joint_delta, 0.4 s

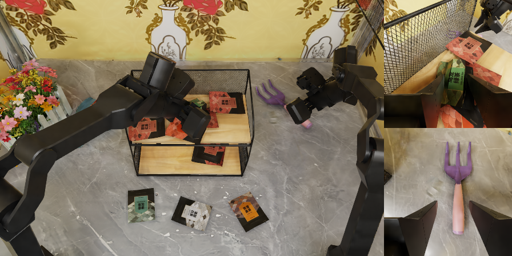R joints -10 125 97 -42 -23 -43, 498 -324 69, 38 33 -87, 61 -79 -3, 50. L joints -35 102 81 -23 10 5, 393 -2 189, 49 -55 -67, -71 -70 5, 33. Camera -108 -2 812, 58 0 -82, 0 -100 1

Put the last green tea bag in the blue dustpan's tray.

R500500500500500500501 L500504567425496496467
